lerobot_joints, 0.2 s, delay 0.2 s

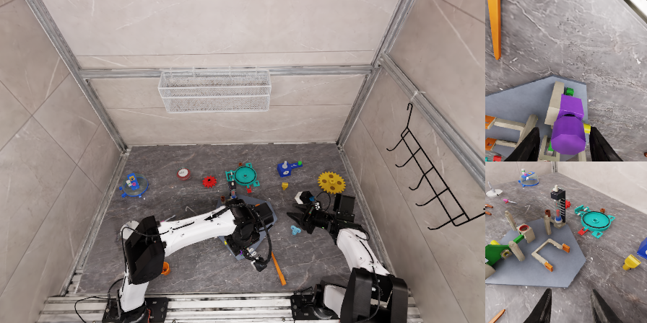R joints -15 69 30 -12 -58 -47, 286 -234 136, 54 73 -41, 81 -59 1, 39. L joints -63 117 96 -69 -2 84, 181 -46 88, 3 0 -100, -54 84 -2, 47. Camera -104 -50 896, 64 0 -77, -2 -100 -1
{"right_j1.pos": -15.1, "right_j2.pos": 69.1, "right_j3.pos": 30.3, "right_j4.pos": -12.3, "right_j5.pos": -57.6, "right_j6.pos": -46.9, "right_grip.pos": 42, "left_j1.pos": -63.0, "left_j2.pos": 116.6, "left_j3.pos": 96.1, "left_j4.pos": -69.2, "left_j5.pos": -1.7, "left_j6.pos": 83.8, "left_grip.pos": 51}

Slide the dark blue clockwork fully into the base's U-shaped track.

{"right_j1.pos": -15.1, "right_j2.pos": 69.1, "right_j3.pos": 30.3, "right_j4.pos": -12.3, "right_j5.pos": -57.6, "right_j6.pos": -46.9, "right_grip.pos": 43, "left_j1.pos": -63.0, "left_j2.pos": 117.1, "left_j3.pos": 96.6, "left_j4.pos": -70.1, "left_j5.pos": -0.2, "left_j6.pos": 83.3, "left_grip.pos": 52}
